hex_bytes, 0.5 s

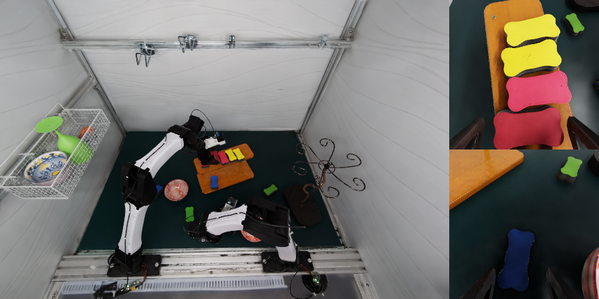R 35 836 317, 40 63 66, 88 -5 -48, 53. L -45 706 560, 62 78 12, 21 -1 -98, 88. Camera 879, 0 76 64, 100 -1 0

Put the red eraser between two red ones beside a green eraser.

83C7B57858417E281F68E7FD81F8297E37F3821000
